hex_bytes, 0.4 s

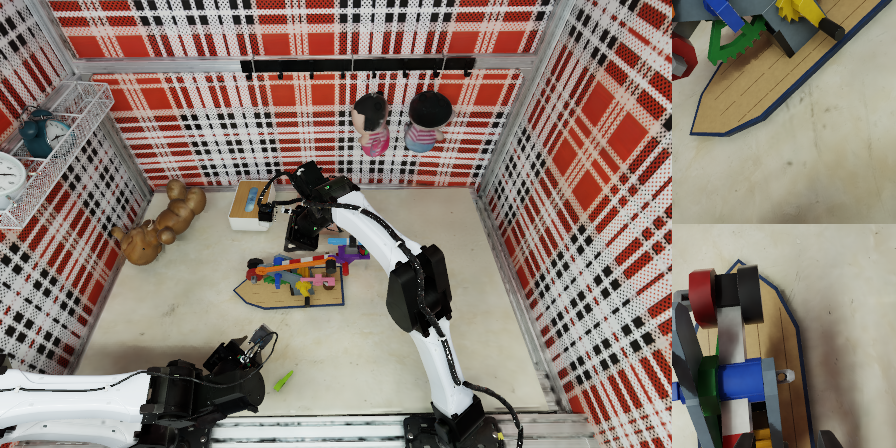R -118 700 523, -56 83 8, 6 -5 100, 29. L -189 752 286, 18 58 79, 75 43 -49, 32. Camera 879, 0 77 64, 100 1 0

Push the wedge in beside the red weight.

800800800800800800B1779C8BB7AF6F0709793AB2
